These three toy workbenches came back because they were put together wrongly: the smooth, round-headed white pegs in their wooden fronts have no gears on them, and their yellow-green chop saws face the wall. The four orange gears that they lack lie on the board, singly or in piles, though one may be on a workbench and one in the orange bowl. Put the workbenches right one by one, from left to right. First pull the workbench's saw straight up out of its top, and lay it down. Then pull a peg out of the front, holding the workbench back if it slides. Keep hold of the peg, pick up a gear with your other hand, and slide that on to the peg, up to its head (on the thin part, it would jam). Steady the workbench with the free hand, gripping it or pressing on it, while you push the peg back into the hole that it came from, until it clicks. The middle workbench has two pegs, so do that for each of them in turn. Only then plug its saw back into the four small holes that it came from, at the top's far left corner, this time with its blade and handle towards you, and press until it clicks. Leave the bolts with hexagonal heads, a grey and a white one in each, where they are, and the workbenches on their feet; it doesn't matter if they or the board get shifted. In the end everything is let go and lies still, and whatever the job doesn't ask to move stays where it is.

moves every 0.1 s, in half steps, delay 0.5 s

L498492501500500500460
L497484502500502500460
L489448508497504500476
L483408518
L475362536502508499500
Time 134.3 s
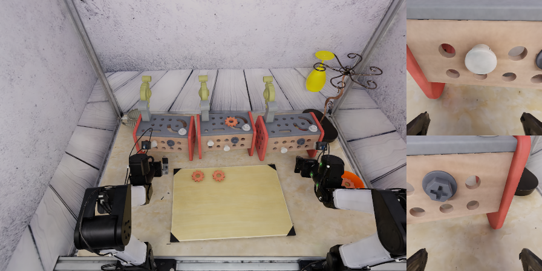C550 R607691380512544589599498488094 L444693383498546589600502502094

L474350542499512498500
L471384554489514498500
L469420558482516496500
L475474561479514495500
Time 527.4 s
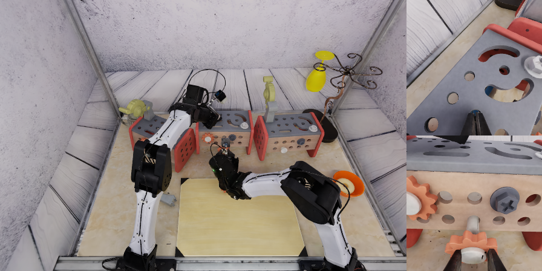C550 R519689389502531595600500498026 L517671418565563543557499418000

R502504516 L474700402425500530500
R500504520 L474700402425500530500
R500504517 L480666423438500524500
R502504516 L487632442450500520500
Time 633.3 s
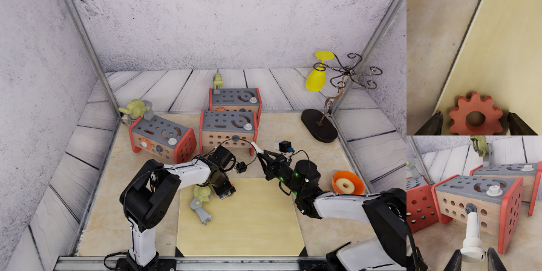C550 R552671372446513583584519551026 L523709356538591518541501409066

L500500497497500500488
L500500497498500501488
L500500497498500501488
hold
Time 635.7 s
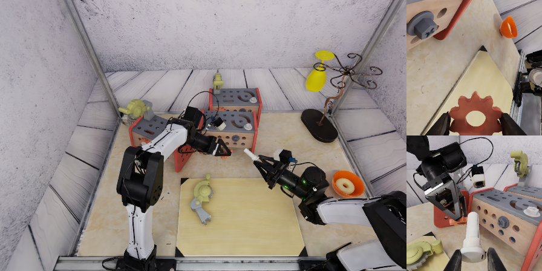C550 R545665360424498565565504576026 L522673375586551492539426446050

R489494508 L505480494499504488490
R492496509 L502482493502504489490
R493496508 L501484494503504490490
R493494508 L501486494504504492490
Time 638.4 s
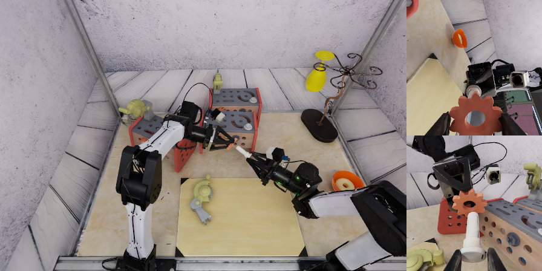C550 R538662362420493559560497580026 L525656373596520480512407466050

R493500510498506497490
R489498516498506497490
R489498518495506496490
R485498524490506490490
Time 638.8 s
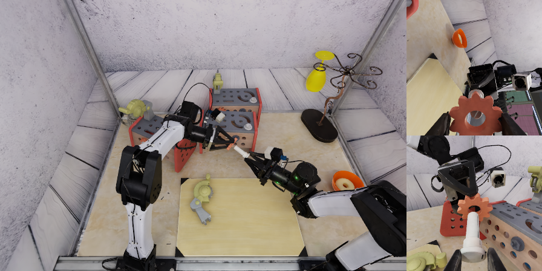C550 R536661361419493558558497581026 L525656373596520480512407466050

R482500526486506485490
R479496525482506479490 L504504495
R479494518480504473490 L504504495
R485498514478504474490 L502504496
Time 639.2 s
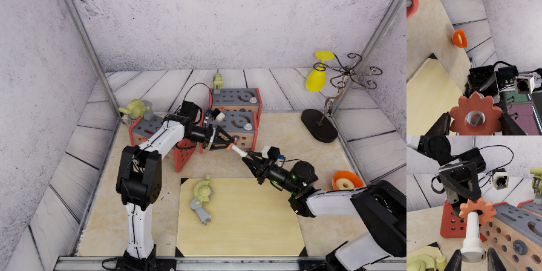C550 R534660362419493558559496581026 L524656373596520480512407466050

R490506513478504474490 L499504498
R493516508482504479490 L499504498
R495514506486504485490 L499504498
R496510505494504492490 L499504498
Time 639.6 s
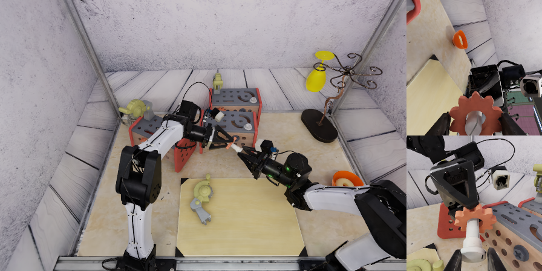C550 R530658366419500559559497581026 L524656373596520481512407465050

R496508505498502497490 L499504498
R496508505504502505490 L499504498
R495506506508502511490
R495504504510502517490
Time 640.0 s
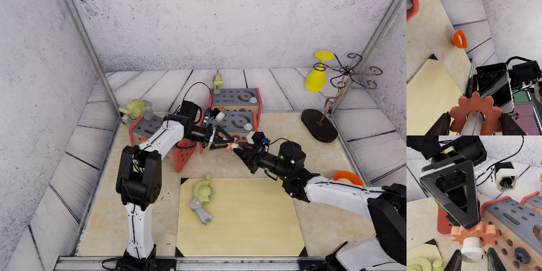C550 R527657369420512559559497580026 L524656373596520480512407466050

R497502500513500520490
R502500499510500520490
R500496500510500520490
R500496500508500517490
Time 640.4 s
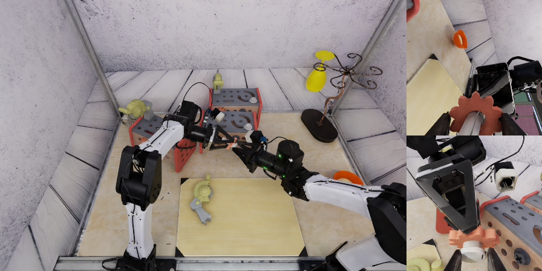C550 R526657370421511560560496580026 L524656373596520480513407466050

R500496497505500514490
R502496496503500510490
R504496495500500507490 L503498498
R504496495 L503498498
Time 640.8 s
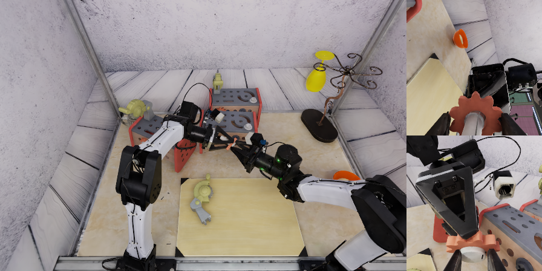C550 R525657371420501560560495580026 L524657373596520481513407466050

R504498495 L503498498
R502498496
hold
hold
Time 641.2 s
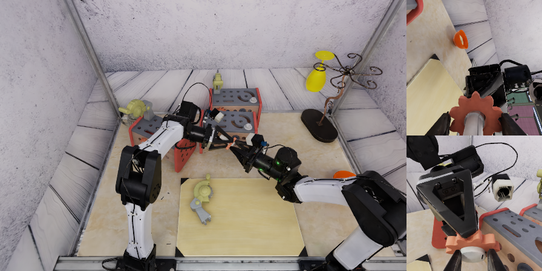C550 R524657371420497560560495580026 L524657373596520481513407466050

hold
hold
L500500500500500500519
L500500500500500500519
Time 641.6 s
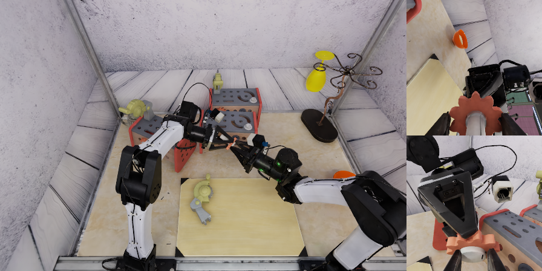C550 R525657371420495560560497580026 L524657373596520481513407466050

L500500500501500502515
R501504502 L496498505
R501506502 L493498508
R501506502 L494498509
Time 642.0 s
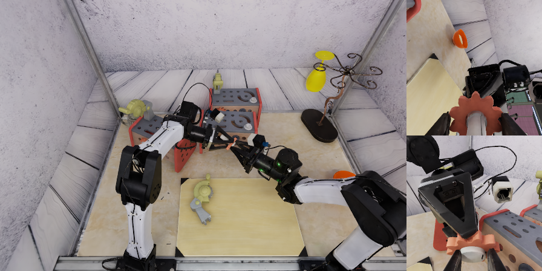C550 R525657371420494560560497580026 L524657373596520480513407467053

R501506502 L498502507
R501504502 L498502504
R501506502 L498504504
R501504502 L498504504
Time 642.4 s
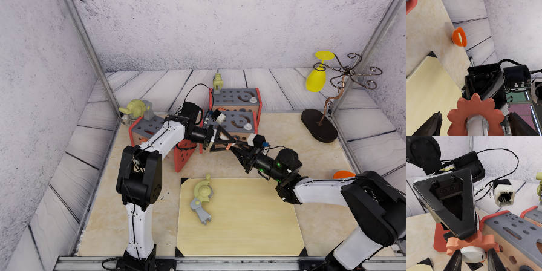C550 R524656370420494560560497580026 L525656372596520479513406468068

R501504502 L496504505
R501504502 L496502505
R503504500 L488500511
R504502499 L480500517
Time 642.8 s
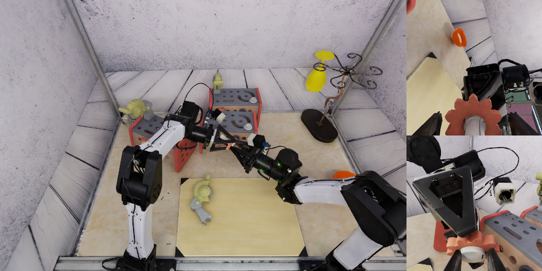C550 R524656370420494560560497580026 L525656372596520479512407466068

R514506492 L469496528
R522510486 L459500533
R521518492496510501490 L463500537502500509500
R517510502495518504490 L470502537509502516500
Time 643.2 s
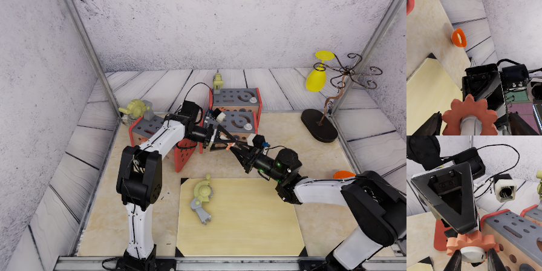C550 R524657370420495560560497580026 L525655372596520479512407465068

R498516534489538506490 L488510544527502527500
R477530557480554507490 L499520553543500538500
R460558564474568505490 L502542566557496547460
R461572571471582501490 L500558580568490554460
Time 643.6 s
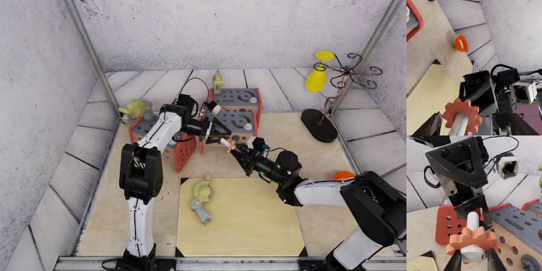C550 R525661369420499560560499580026 L521651379596521482513409460068

R475574553476590498490 L494572599575484557460
R488574534482596496490 L493578618583480558472
R500568520490596493490 L485574628585476554481
R510562513494596489490 L477562634587472550500
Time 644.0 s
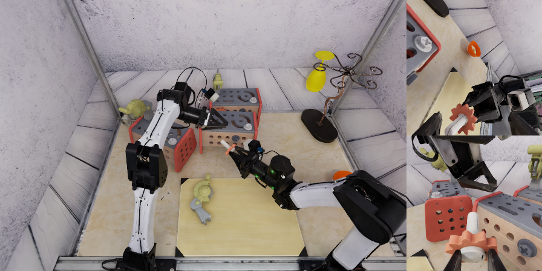C550 R521669373433506574574505567026 L518648390592537491524425439050

R520546520494584489490 L479534613577476537500
R528532524494572489490 L484506596571480525500
R534518532487550492490 L494484566555488514500
R532514536481532494490 L499482543539492506500
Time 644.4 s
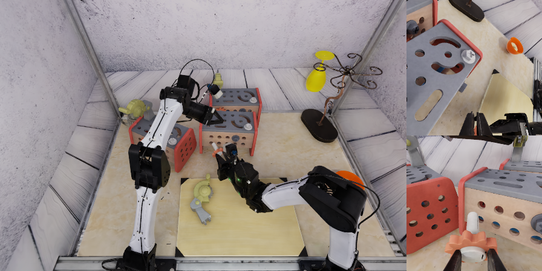C550 R511682377466517592594506534026 L517661403579560513545459421000

R528514531478520497490 L503484525525496504500
R524516529478512497490 L505484514516496501500
R519514518483508498490 L505484506511496502500
R508510511487504500490 L505484504510498500500
